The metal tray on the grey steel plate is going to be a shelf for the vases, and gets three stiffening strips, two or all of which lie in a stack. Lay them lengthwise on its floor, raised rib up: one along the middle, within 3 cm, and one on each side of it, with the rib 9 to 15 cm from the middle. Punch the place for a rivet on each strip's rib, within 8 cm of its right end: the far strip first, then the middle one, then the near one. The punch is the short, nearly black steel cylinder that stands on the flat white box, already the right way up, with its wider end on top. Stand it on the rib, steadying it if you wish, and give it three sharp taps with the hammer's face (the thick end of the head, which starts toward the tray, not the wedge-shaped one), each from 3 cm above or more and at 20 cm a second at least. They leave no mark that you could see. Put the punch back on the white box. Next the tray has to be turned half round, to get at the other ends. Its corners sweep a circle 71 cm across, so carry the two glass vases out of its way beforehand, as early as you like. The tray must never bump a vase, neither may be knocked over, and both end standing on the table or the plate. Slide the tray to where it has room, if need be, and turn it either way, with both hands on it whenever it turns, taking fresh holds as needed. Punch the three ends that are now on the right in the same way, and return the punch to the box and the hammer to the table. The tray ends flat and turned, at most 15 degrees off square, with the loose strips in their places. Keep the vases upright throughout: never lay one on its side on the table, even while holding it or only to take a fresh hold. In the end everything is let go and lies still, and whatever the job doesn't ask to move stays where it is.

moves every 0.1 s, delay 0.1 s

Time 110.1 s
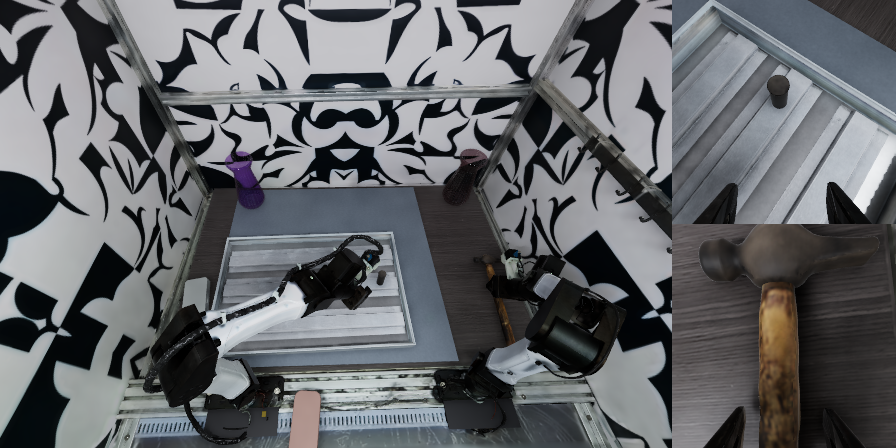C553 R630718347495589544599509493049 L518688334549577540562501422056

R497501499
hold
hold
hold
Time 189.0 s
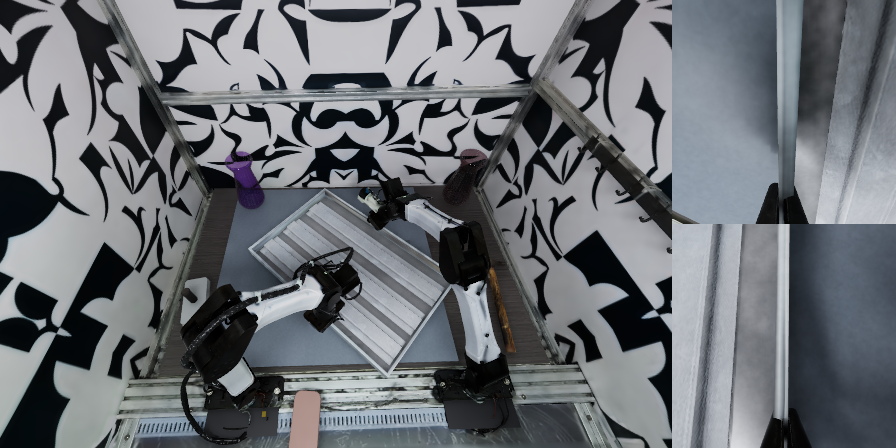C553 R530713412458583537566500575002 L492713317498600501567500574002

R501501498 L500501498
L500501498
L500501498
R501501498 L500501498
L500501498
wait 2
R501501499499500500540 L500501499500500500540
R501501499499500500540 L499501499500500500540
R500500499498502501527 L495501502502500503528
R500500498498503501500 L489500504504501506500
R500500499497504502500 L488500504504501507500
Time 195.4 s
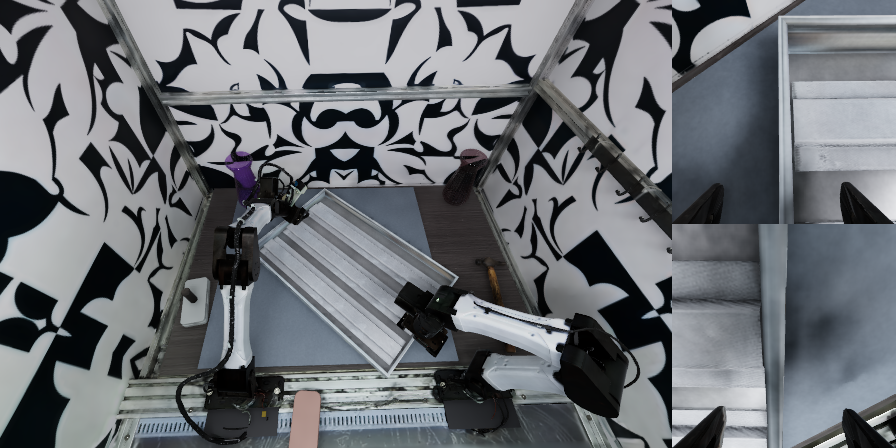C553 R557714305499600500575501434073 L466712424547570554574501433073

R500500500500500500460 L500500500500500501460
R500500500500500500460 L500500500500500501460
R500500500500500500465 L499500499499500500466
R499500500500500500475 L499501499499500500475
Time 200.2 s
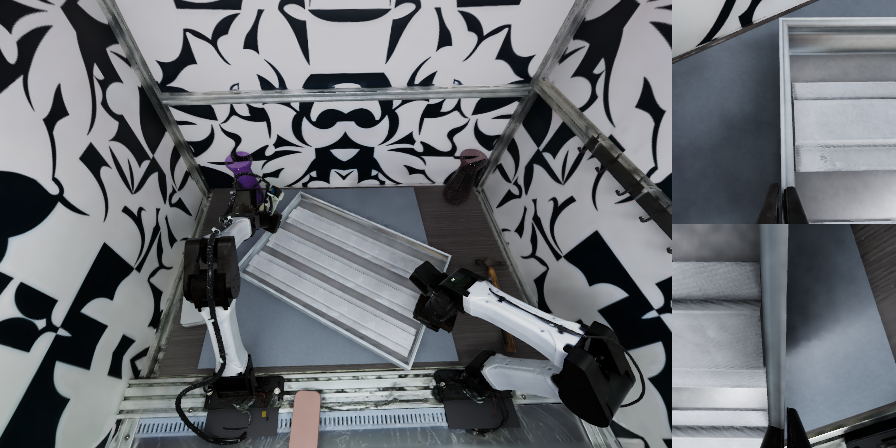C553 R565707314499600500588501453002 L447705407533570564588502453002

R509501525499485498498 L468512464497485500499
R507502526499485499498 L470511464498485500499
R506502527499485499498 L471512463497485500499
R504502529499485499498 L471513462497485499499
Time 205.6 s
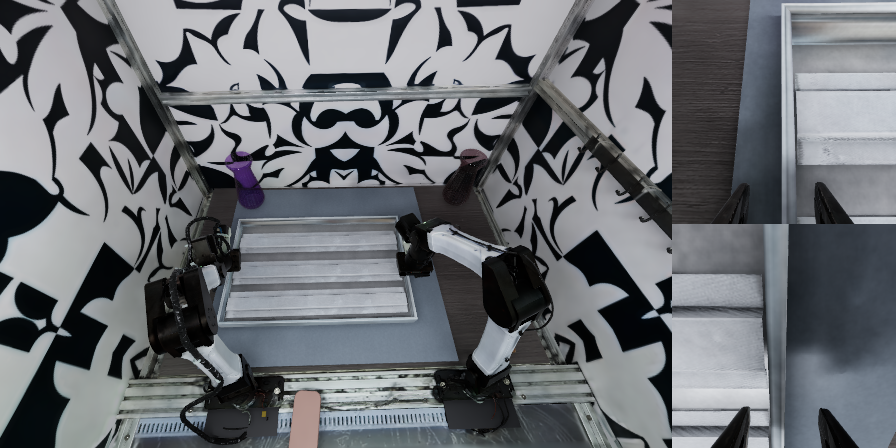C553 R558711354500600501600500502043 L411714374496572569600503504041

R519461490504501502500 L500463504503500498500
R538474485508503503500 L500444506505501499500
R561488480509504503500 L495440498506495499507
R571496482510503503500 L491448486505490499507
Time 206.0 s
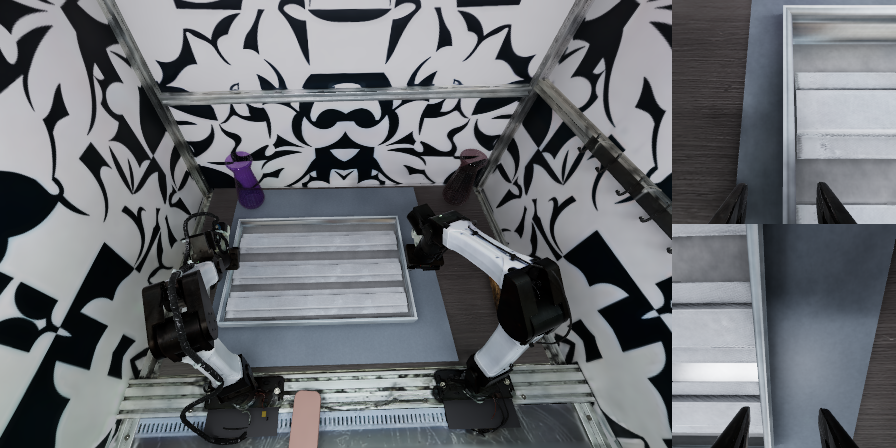C553 R566700353498600508600502499043 L410708374495574568600503504045

R572496488513501504500 L481463464500485498500
R569494492515499505500 L471471449498481497500
R566498493516497505500 L463471438497477497500
R564503494516495506500 L463469435497475497500
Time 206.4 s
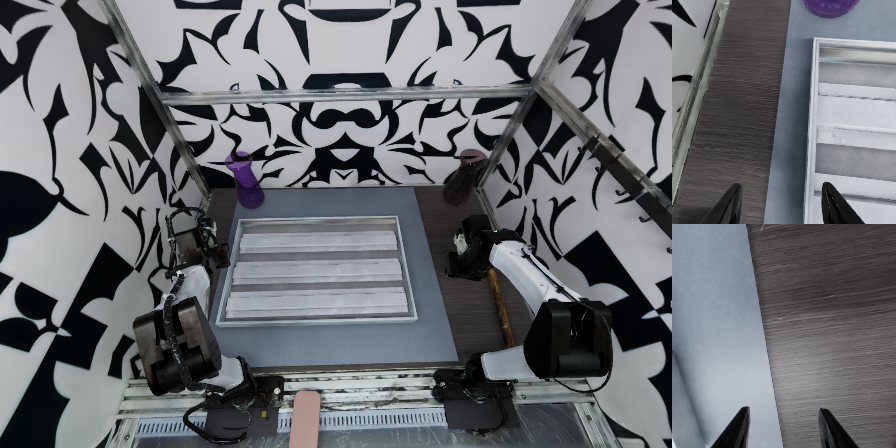C553 R594698348499598519599503488043 L404696365484573567598505517049

R560513494516494506500 L469477438498473497500
R557520496517493507500 L473487439498471495500
R548520500518492506500 L479505445499471494500
R540518504518491506500 L484518450500473492500
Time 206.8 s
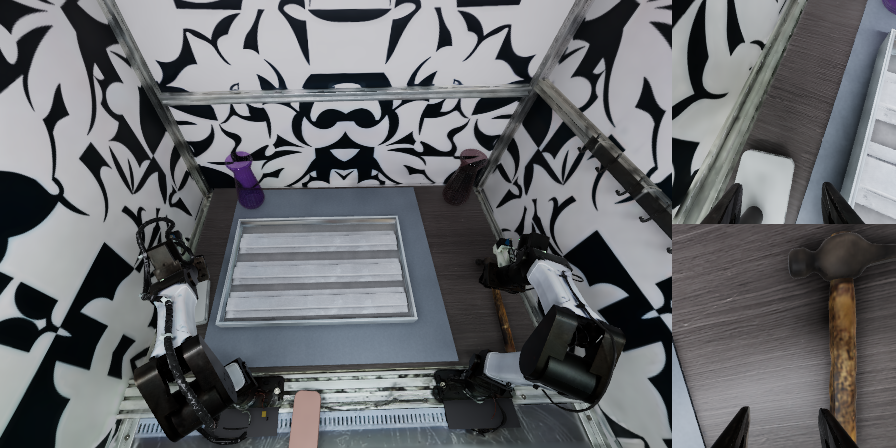C553 R619703342498595530598508481043 L392689346467575557590507543049

R524513508515490505500 L489516464501479494500
R512508509513490504500 L491506475503484496500
R500503509510491503500 L493494489505490498500
R493502508508493504500 L496492495506493499500
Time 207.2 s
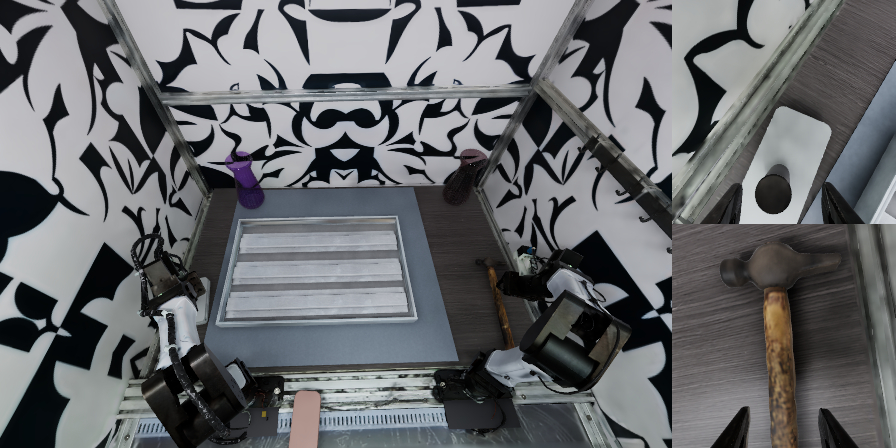C553 R631706342495592539598512485043 L389695335461579547581505559049

R490502506506495504500 L498493497506496499500
R490503504504497505500 L499493498505497499500
R490503503504497505500 L499493499505497499500
R490504502503498505500 L499493499506497499500
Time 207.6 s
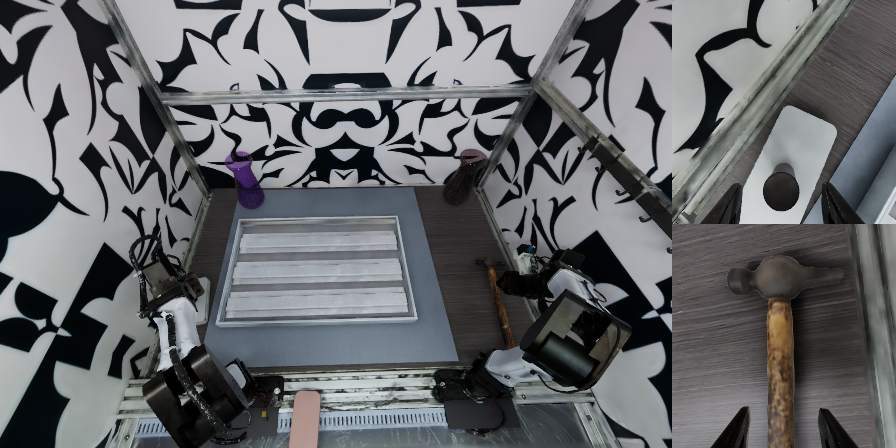C553 R631706343494590542599512489043 L389695334460579546579505561049

R491504501503498504500 L500494499505498499500
R493502501502499503500 L500496500504499500500
R497500501 L501497503
L501499503
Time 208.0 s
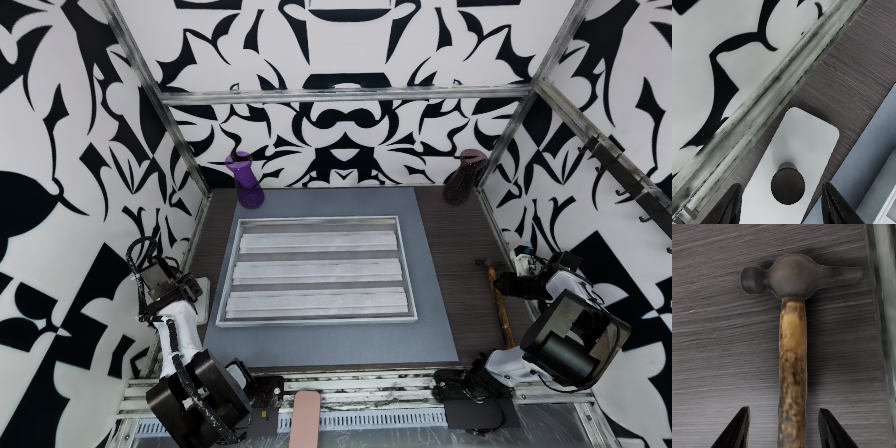C553 R629707344490589544598516491043 L388693333458578547577503564049

L500498504
L500498503
L499498502
hold
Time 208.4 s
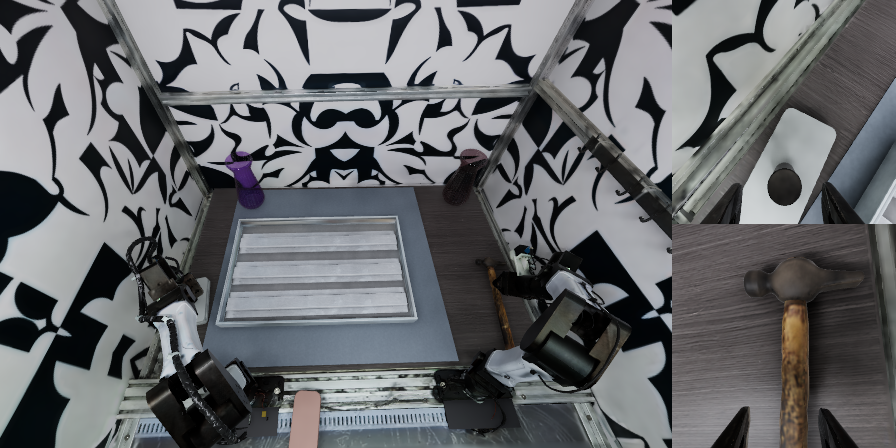C553 R629707344490589545598516491043 L388693334459577548577502564049

hold
hold
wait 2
L500506501
L500511502
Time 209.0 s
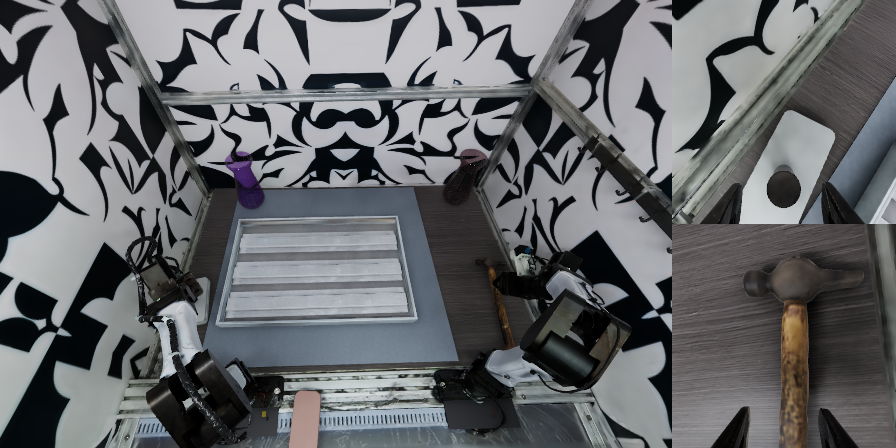C553 R629707344490589545598516491043 L388693334458577549577502563049

L500516501
L500517502
L499517502
L499514503
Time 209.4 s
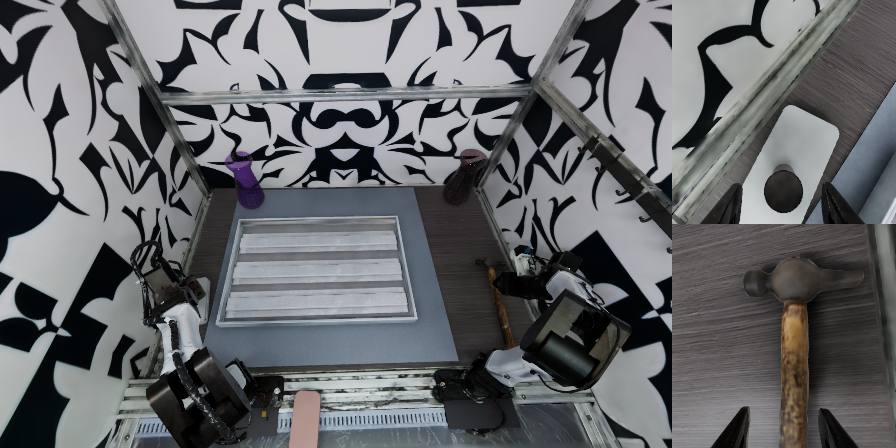C553 R629707344490589545598516491043 L389697333459577549577502563049

L498511503
L498509503
L499509502
L499510502
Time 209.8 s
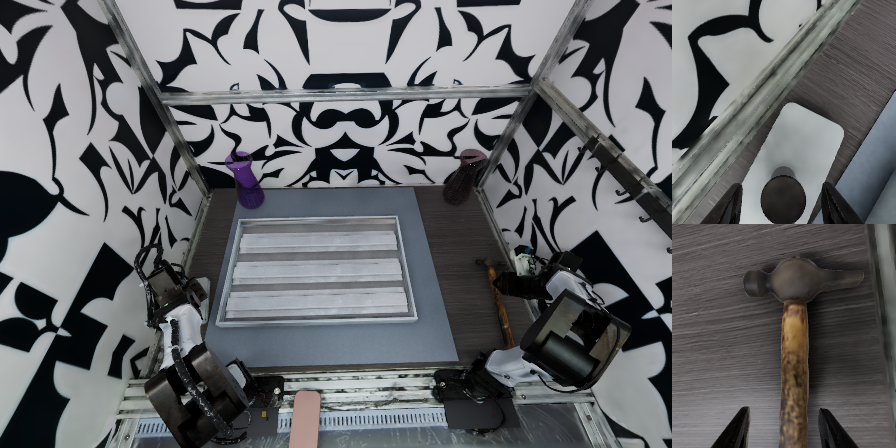C553 R629707344490589545598516491043 L388701334458577549577502563049

L500510502
L500508502
L500505501
L499504501
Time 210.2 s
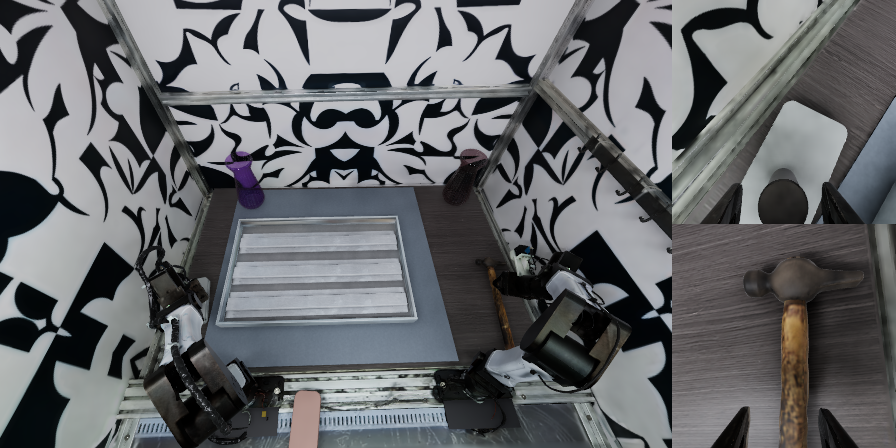C553 R629707344490589545598516491043 L388702334458576549577502563049

L500504501
L500504501
L501504500
L500504500
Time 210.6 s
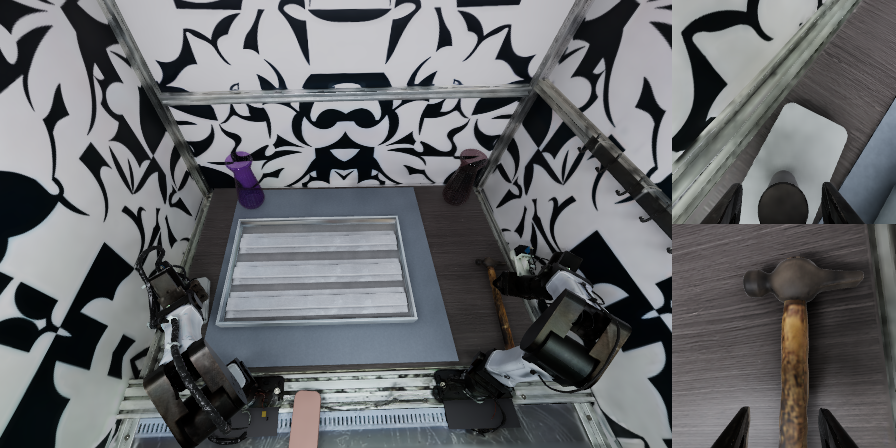C553 R629707344490589545598516491043 L388702334458576549577502563049

hold
hold
hold
hold
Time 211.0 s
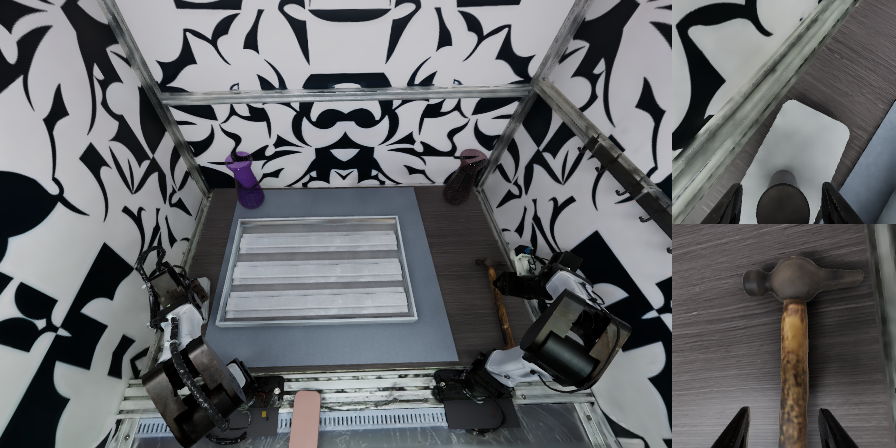C553 R629707344490589545598516491043 L388704334459577548577502563049

hold
L500499500500500500460
L500499500500500500460
L500499500500500500480
L500499500500500500487
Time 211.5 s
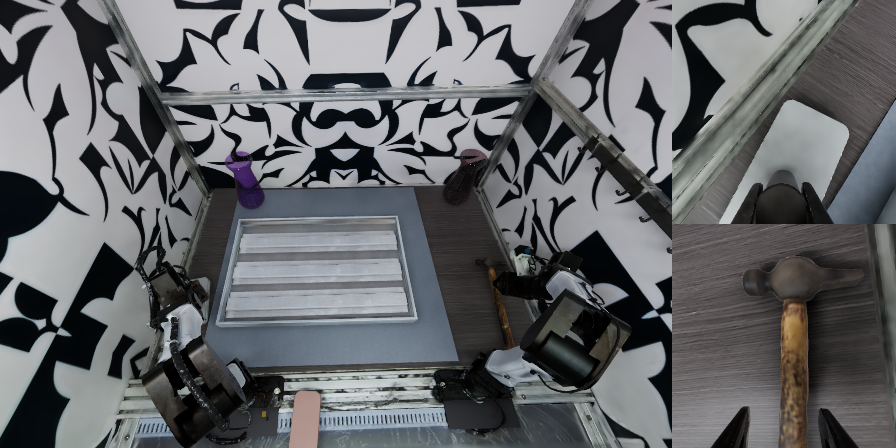C553 R629707344490589545598516491043 L388704334459577549577502563023

L500499500500500500487
L500499500500500500487
L500493500
L500486500
L501474500500503500490
L502461502501505500490
L519458512503514502490
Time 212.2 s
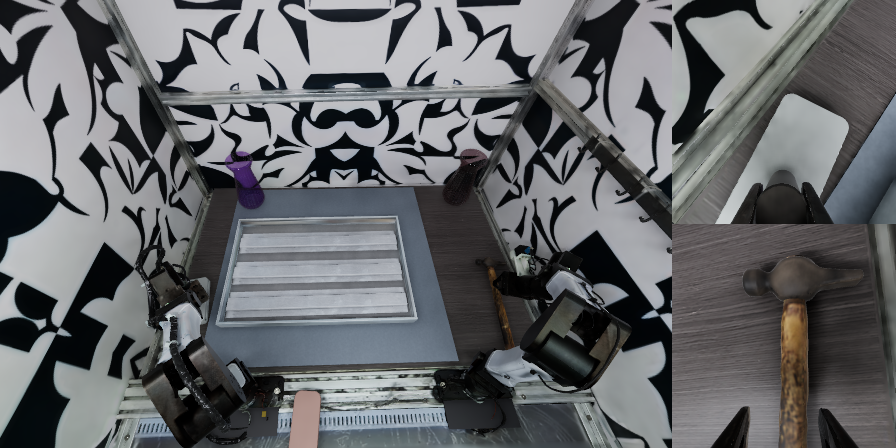C553 R629707344490589545598516491043 L389702333461579546578502563023

L536462520504523502490
L557475525503526501490
L570483529502527500490
L573484531503523500490
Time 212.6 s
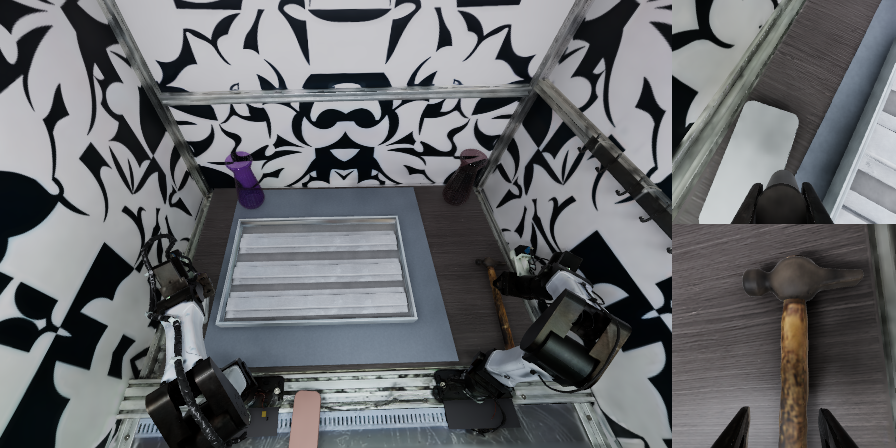C553 R629707344490589545598516491043 L401695338470579554589502546023

L569484530503518501490
L564485529504513501490
L561484530505510501490
L559485533505508501490
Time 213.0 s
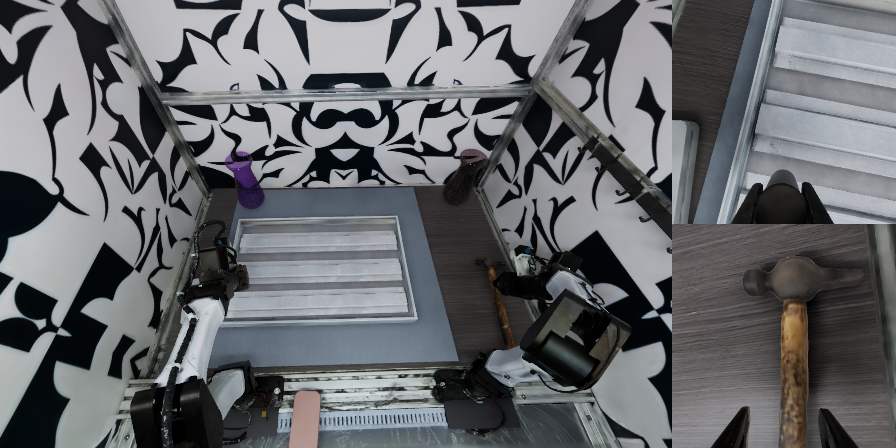C553 R629707344490589545598516491043 L427694347487580559598501520023

L560485535506507501490
L560483538507506501490
L561481540509506500490
L562480542510506499490
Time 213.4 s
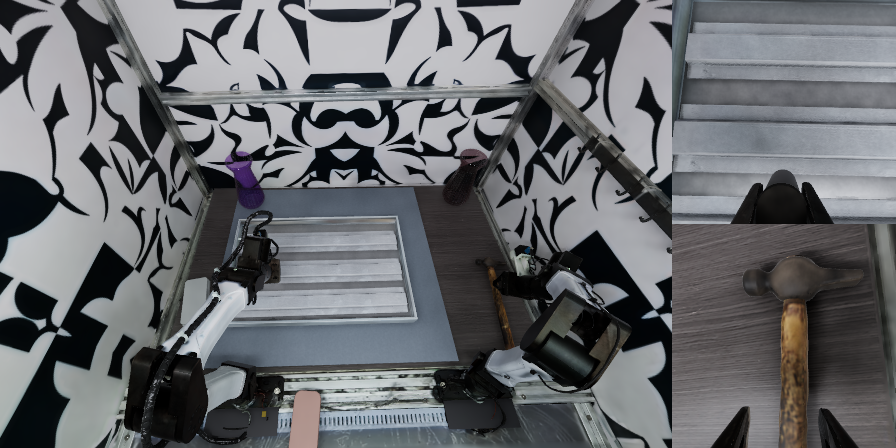C553 R629707344490589545598516491043 L450696354496582557600502504023

L563481542510507499490
L565482542509507499490
L567483542509508498490
L568483541508508498490
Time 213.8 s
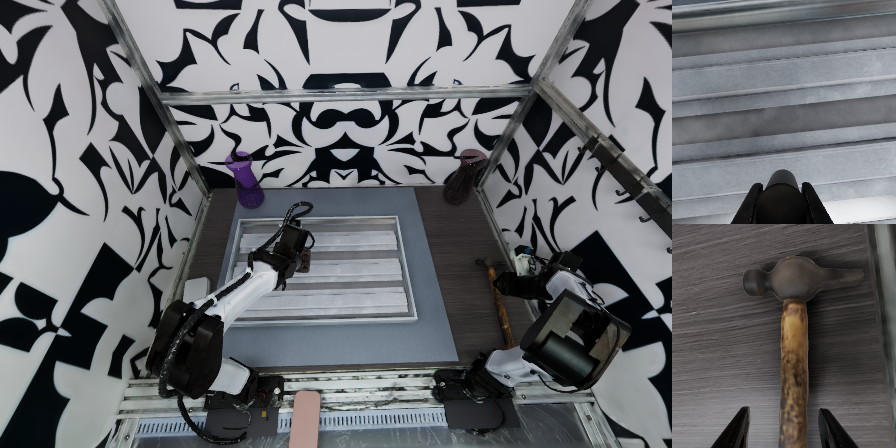C553 R629707344490589545598516491043 L472696363503581558600503491023

L569484540508509498490
L570485539508510498490
L570486538507511498490
L570487537506512498490
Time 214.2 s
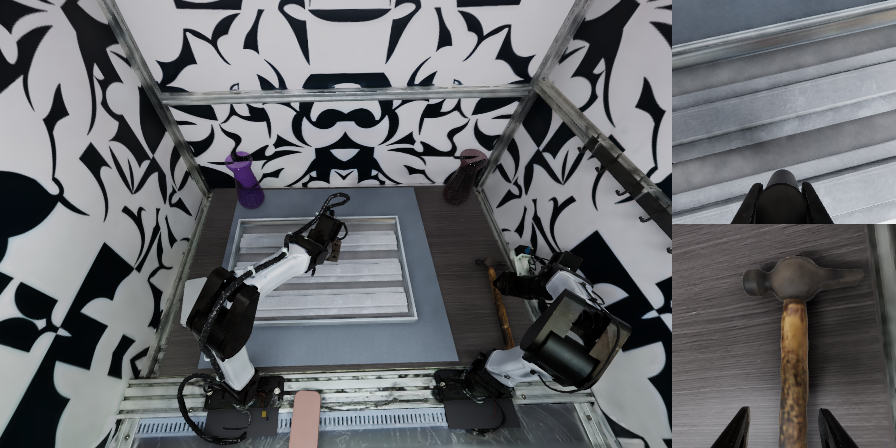C553 R629707344490589545598516491043 L495697373511580558598502479023

L571488536506514498490
L572491532504516499490
L572495528503518499490
L570498525502521499490
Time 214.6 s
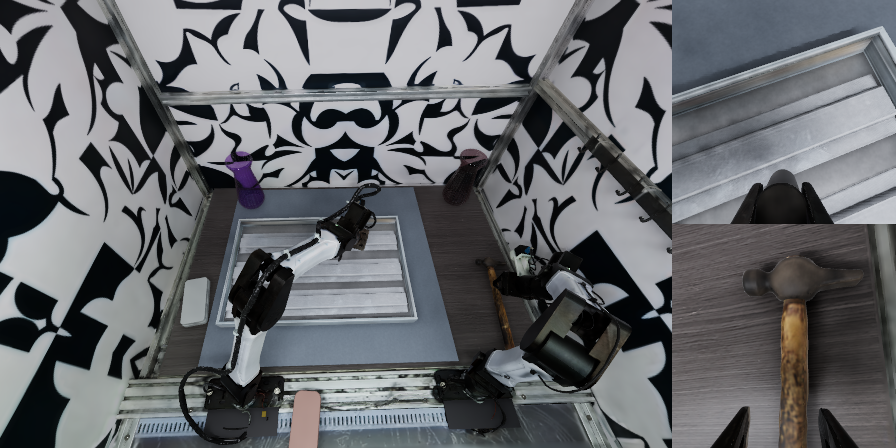C553 R629707344490589545598516491043 L515697384519578560595502468023

L566500522502523500490
L552501516501525500490
L540503510501526500490
L523506502501520500490
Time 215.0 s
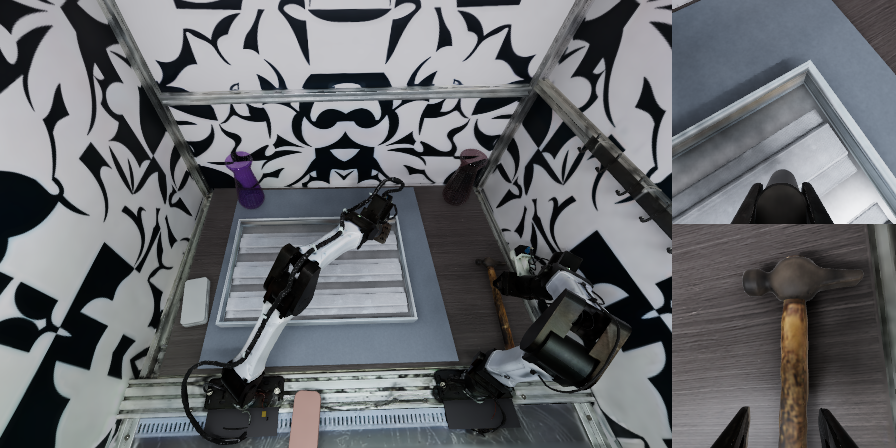C553 R629707344490589545598516491043 L538701393532578554585501448023

L514508500502514499490
L508506501502508499490
L506506503503505498490
L506502505504504497490
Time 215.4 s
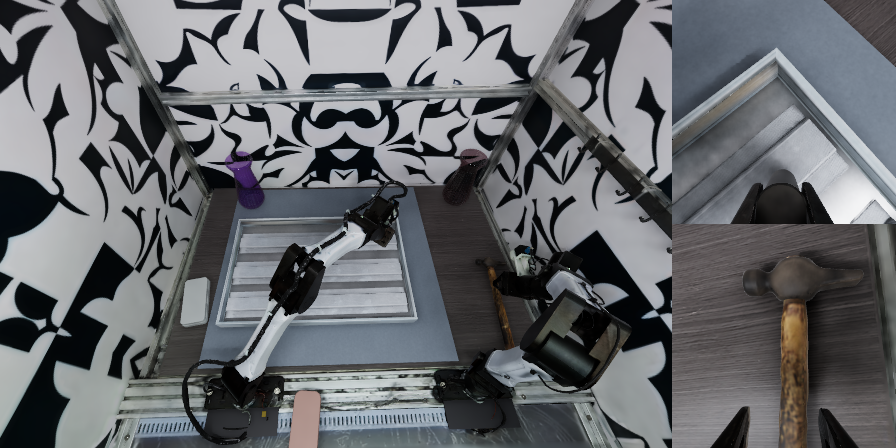C553 R629707344490589545598516491043 L541706392537580548578502438023

L506498505504503497490
L505496505503503497490
L504496504502502498490
L504496504502502498490
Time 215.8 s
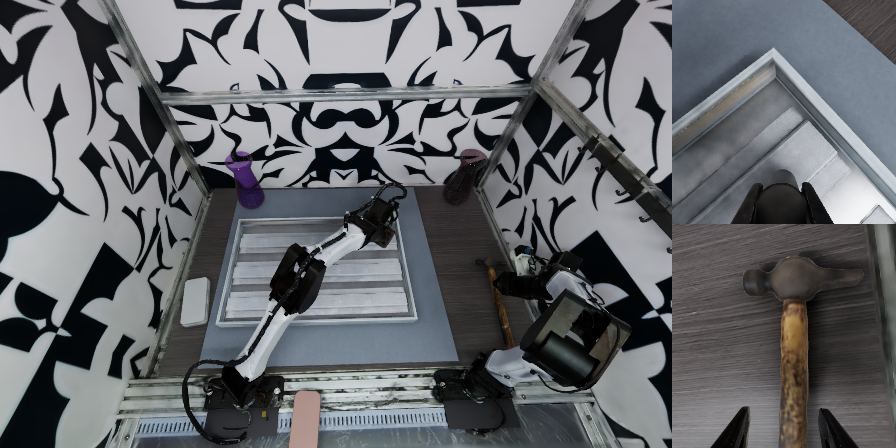C553 R629707344490589545598516491043 L542707392538579549578502437023

L503496504502502498490
L503496504502502498490
L503496504502501498490
L502496504
L501497503
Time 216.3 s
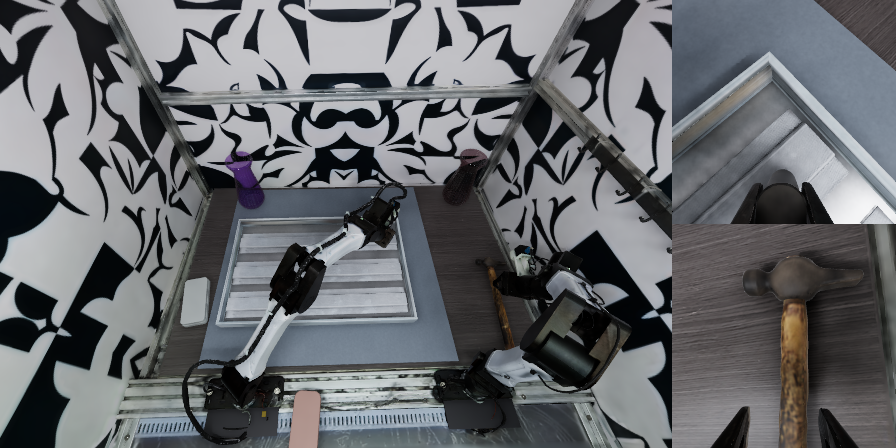C553 R629707344490589545598516491043 L542707392539578549576502436023

L500497502
L500498501
hold
hold
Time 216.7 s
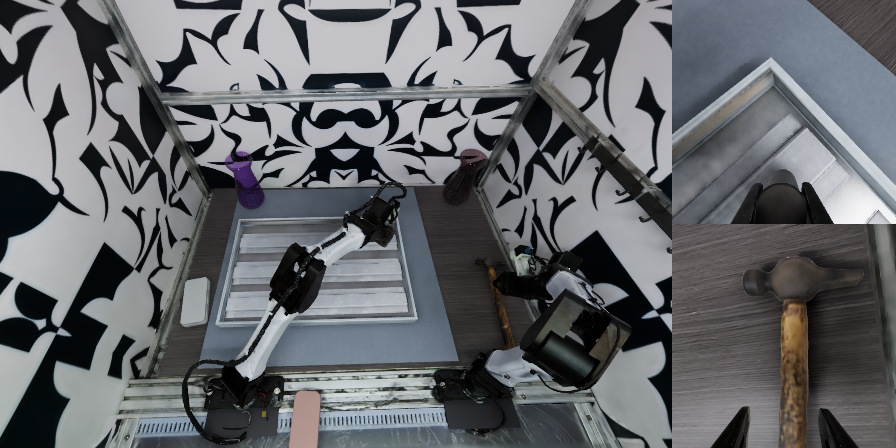C553 R629707344490589545598516491043 L543707393540577549576502436023

hold
R500507501
R501513501
R501520501
R499525499
R498527498
